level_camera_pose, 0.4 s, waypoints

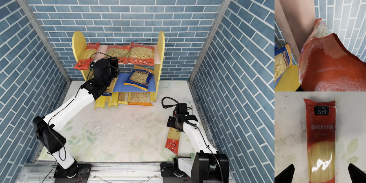R 269 794 366, 13 94 31, 93 -1 -37, 92. L -124 445 602, 15 7 99, 5 -100 6, 33. Camera 881, 0 77 64, 100 0 0
R567699342513594531593499463092 L469611400515507599505400506033

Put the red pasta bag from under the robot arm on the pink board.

R567699340513595528593499463092 L470614403515506599502400506000
